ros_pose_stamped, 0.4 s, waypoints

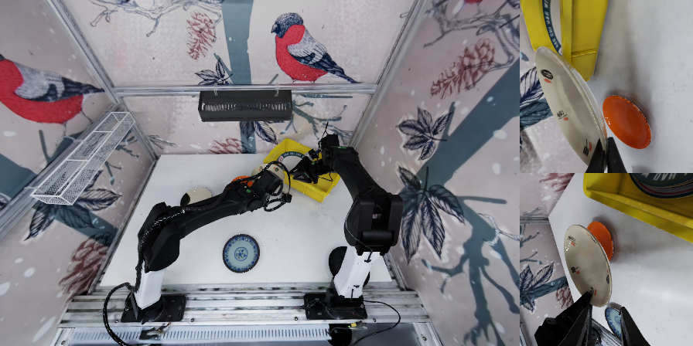R 435 -197 198, 27 69 -68, -23 -63 -74, 31. L 397 -72 151, 71 -13 -69, -67 19 -72, 4. Camera -52 -56 795, 64 0 -77, -1 -100 -1
right_pose: {position: {x: 0.4352, y: -0.1968, z: 0.1979}, orientation: {x: -0.901, y: 0.162, z: -0.077, w: 0.396}}
right_gripper: {position: 0.0306}
left_pose: {position: {x: 0.3975, y: -0.0717, z: 0.1513}, orientation: {x: -0.565, y: 0.726, z: -0.292, w: 0.262}}
left_gripper: {position: 0.0044}

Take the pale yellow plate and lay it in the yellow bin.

right_pose: {position: {x: 0.4457, y: -0.1586, z: 0.1525}, orientation: {x: -0.902, y: 0.158, z: -0.081, w: 0.393}}
right_gripper: {position: 0.0307}
left_pose: {position: {x: 0.3988, y: -0.0737, z: 0.1518}, orientation: {x: -0.569, y: 0.721, z: -0.300, w: 0.259}}
left_gripper: {position: 0.0000}
